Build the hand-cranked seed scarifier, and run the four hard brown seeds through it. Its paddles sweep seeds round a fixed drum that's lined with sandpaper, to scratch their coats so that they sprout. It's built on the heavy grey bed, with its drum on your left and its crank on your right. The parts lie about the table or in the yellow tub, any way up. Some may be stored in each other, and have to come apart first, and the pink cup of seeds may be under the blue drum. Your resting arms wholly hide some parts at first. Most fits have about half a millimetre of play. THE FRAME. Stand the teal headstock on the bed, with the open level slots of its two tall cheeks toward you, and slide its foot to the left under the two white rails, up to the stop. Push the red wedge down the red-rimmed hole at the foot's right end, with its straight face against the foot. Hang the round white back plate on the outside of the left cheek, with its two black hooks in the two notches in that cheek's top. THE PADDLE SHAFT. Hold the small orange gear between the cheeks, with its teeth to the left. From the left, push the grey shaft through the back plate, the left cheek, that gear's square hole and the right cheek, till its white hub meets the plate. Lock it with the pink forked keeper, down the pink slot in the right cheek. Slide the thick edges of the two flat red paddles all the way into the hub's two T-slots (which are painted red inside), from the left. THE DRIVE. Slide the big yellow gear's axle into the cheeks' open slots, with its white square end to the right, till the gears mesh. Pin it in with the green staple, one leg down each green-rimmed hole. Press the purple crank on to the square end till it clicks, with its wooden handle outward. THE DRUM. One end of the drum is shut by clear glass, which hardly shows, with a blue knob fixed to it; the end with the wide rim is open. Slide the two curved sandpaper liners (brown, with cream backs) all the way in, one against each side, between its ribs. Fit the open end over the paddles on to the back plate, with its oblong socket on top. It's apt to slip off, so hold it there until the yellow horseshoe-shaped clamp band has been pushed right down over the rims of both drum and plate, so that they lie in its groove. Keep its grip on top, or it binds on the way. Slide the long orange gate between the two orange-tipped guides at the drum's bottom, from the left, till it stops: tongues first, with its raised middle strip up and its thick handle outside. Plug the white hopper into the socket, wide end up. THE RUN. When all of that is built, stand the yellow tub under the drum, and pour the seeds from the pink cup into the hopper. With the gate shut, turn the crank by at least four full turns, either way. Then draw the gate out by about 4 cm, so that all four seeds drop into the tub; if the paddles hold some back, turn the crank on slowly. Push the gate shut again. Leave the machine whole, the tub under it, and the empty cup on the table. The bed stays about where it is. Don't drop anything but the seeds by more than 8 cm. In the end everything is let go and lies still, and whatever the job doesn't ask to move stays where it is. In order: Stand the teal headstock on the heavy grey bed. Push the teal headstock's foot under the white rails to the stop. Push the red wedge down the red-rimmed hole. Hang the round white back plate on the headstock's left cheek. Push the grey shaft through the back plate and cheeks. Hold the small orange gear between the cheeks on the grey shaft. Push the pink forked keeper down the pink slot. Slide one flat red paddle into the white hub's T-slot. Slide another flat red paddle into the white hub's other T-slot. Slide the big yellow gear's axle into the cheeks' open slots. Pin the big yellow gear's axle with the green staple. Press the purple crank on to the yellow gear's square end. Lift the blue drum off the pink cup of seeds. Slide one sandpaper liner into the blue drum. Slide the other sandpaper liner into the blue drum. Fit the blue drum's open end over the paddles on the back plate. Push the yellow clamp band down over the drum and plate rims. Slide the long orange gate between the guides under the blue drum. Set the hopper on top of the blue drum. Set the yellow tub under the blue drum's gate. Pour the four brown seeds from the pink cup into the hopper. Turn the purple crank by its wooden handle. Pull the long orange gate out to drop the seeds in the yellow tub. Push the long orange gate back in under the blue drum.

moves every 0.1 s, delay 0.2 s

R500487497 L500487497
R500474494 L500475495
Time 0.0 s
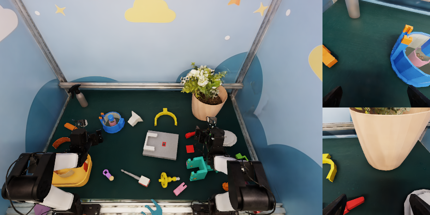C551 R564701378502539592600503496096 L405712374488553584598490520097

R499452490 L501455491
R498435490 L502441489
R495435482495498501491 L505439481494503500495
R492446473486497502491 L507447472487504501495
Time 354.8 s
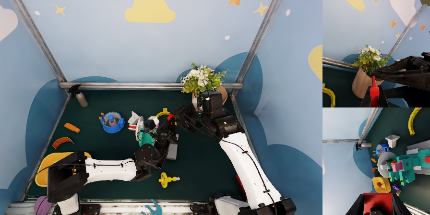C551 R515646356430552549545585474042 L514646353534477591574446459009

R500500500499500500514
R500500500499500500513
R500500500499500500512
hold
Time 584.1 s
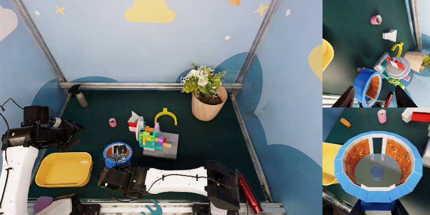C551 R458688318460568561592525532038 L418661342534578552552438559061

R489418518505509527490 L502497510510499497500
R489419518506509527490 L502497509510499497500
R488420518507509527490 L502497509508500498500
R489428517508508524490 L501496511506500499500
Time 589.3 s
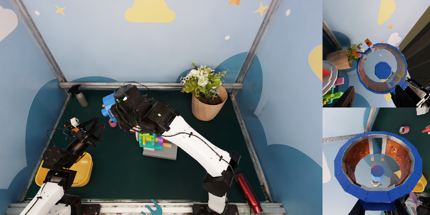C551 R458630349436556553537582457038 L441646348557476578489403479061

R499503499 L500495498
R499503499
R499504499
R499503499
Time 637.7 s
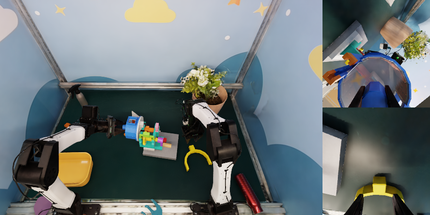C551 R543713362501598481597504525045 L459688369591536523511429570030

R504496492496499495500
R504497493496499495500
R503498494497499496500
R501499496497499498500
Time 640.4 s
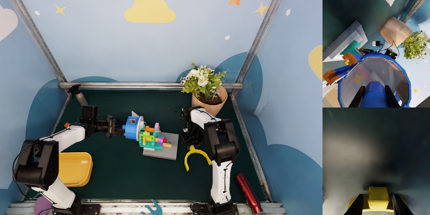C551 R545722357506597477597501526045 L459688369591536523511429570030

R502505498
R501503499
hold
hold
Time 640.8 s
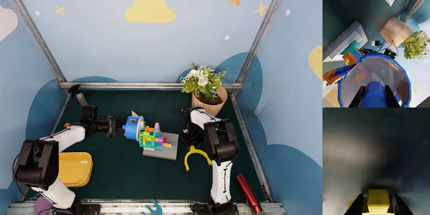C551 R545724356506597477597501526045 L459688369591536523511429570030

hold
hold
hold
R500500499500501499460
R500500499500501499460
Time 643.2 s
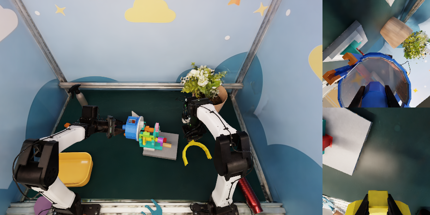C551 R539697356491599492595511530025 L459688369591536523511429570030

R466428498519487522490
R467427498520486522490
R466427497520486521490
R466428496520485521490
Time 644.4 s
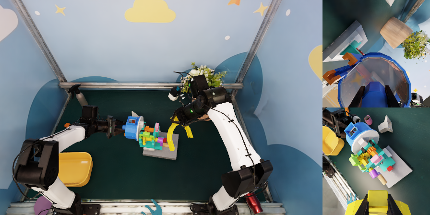C551 R515652356443579521569531566025 L459688369591536523511429570030

R451455510529482522490
R451457511528482522490
R451456512529481522490
R451453511529481522490
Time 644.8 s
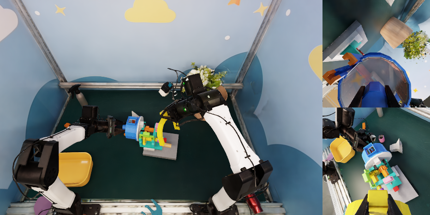C551 R503647359429566525555529579025 L459688369591536523511429570030

R451455511529480522490
R450458511528480521490
R451461512528480520490
R453468510527481520490
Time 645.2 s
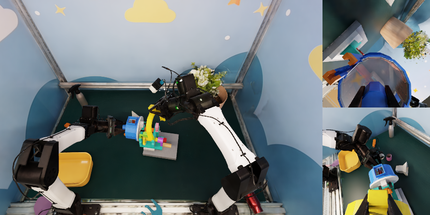C551 R490641363417549524539521590025 L459688369591536523511429570030

R456473508527481520490
R468484503523485516490
R479489500519489513490
R488490498516492510490
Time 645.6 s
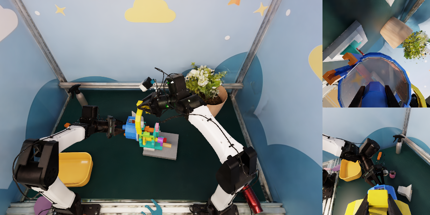C551 R478641367408535518523512597025 L459688369591536523511429570030

R491485497515494509490
R493482496514494508490
R494482495513495507490
R494483495512495507490
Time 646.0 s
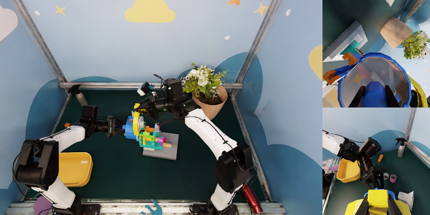C551 R475647368406531516519508598025 L459688369591536523511429570030

R495483495512495507490
R495483494512495507490
R495482494511495506490
R495480494511495506490
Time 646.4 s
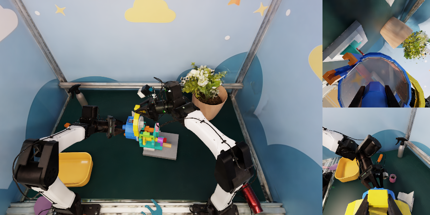C551 R475650368406530516519508598025 L459688369591536523511429570030

R495477494511495506490
R495477494511496506490
R495477494511496506490
R496476494511496506490
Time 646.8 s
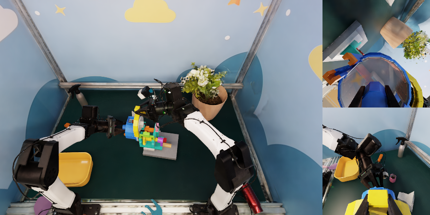C551 R475651368406529516518507598025 L459688369591536523511429570030

R496477494510496505490
R498480495508497504490
R500484496505498503490
R501488497503499502490
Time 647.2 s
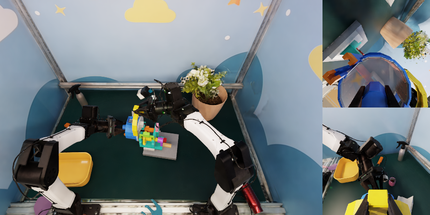C551 R473649367404526515516502599025 L459688369591536523511429570030

R501492499
R500497501
hold
R500499502
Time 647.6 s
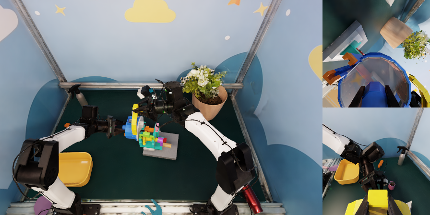C551 R473646366404523514514499599025 L459688369591536523511429570030

R500499502
hold
R500503502
R500504501
R500504501
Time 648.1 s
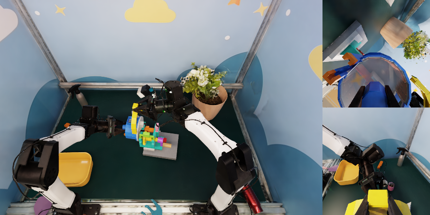C551 R473645366403522514514498599025 L459688369591536523511429570030

R500504501
R500504501
R500503501
R500503502
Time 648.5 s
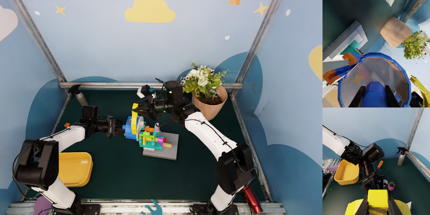C551 R473645366404523514514498599025 L459688369591536523511429570030

R500503502
R500502502
R500502502
R500502502
R501507501
R501511501
R501512501
R501515501
R501515501
R501516501
R501513502
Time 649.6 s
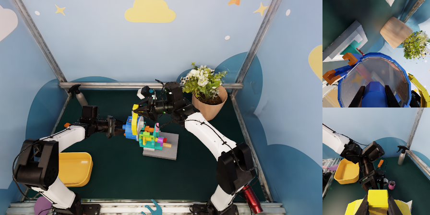C551 R473647366404523514514499599026 L459688369591536523511429570030

R501512502
R501512502
R501512501
R501511501
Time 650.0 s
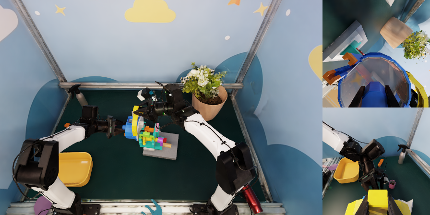C551 R473649366404523514514499599026 L459688369591536523511429570030

R501508502
R501508502
R501508501
R501508501
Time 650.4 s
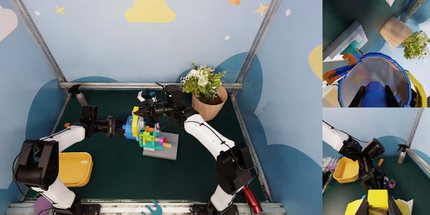C551 R473650366404523514514499599026 L459688369591536523511429570030

R501507501
R501504501
R500502501
hold
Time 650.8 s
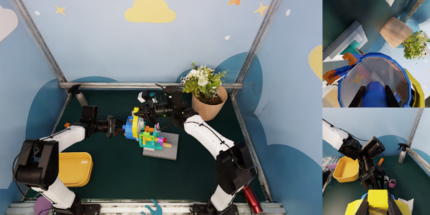C551 R474652366404523514514499599026 L459688369591536523511429570030

hold
hold
hold
hold
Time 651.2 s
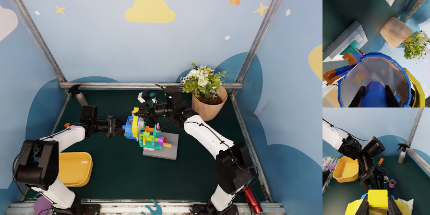C551 R473652366404523514514498599026 L459688369591536523511429570030

R501502500
R502504500
R501505500
R501505500
R501504501
R501504501
R501505501
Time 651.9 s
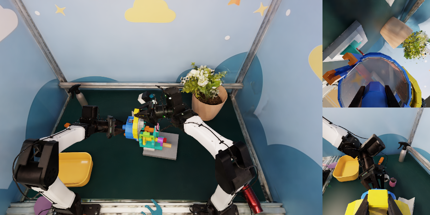C551 R474654366404524514514499599026 L459688369591536523511429570030

R501505501
R501506501
R501506501
R501505501
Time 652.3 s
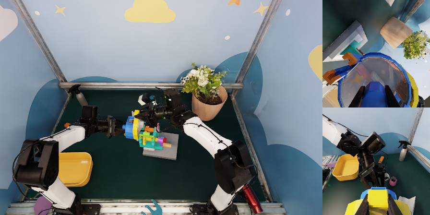C551 R474656366404524514514500599026 L459688369591536523511429570030

R500505500
R500507500
R500506500
R500506500
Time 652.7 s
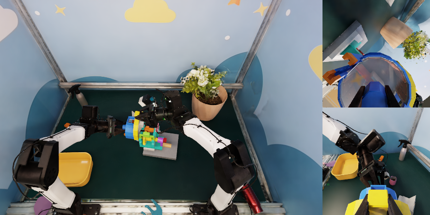C551 R474658366404524514514499599026 L459688369591536523511429570030

R500506500
R500506500
R500507500
R500508500
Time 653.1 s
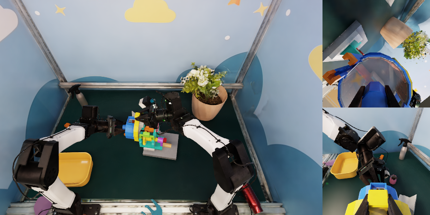C551 R474661366404523514514499599026 L459688369591536523511429570030

R500509500
R500508500
R500507500
R500506500
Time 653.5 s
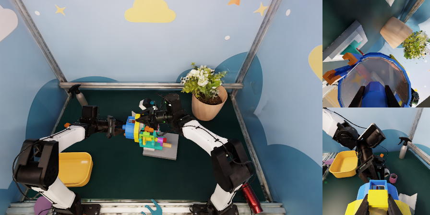C551 R474664366404524514514499599026 L459688369591536523511429570030

R500507499
R500507499
R500506499
R500504500
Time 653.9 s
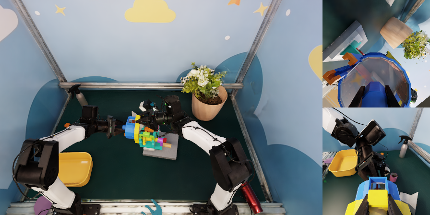C551 R474666366404524514514499599026 L459688369591536523511429570030

R500502500
hold
hold
R501509500497501498490
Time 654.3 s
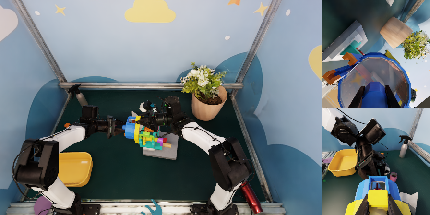C551 R474667366404523514514498599026 L459688369591536523511429570030

R501516499495501496490
R502520499493502495490
R502520500493502495490
R503524499492502494490
R504527499491502494490
R504530499490502493490
R504533498489503492490
R505536498488503492490
R505539497487503491490
R505539497487503491490
R505539497487503491490
R505539497487503491490
R505539497487503491490
R505539497487503491490
R505539497487503491490
R505539497487503491490
R506539497487503491490
R506539497487503491490
R505539497487503491490
R505539497487503491490
R504531497489502493514 L500500500500500500514
R503525498492502494512 L500500500500500500512
R503521499493502495511 L500500500500500500511
R502511499496501497500 L498501502
R502508500497501498500 L498501501
R501505500498501498500 L498501501
